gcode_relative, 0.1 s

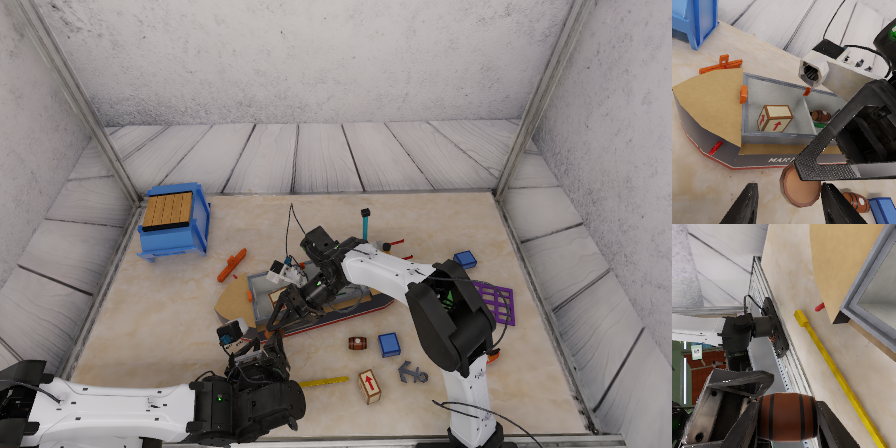R 227 68 138, -46 76 -45, 32 -34 -89, 41. L 192 86 147, 93 -6 -36, 9 -92 39, 42. Camera -136 -49 865, 66 -1 -75, -2 -100 -1

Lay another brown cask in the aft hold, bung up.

T1 G91 G1 X-0.1 Y-5.2 Z-3.6 A1.3 B-3.8 C1.3 S31.0
T2 G91 G1 X-5.2 Y0.1 Z2.5 A-0.2 B0.0 C0.1 S42.7
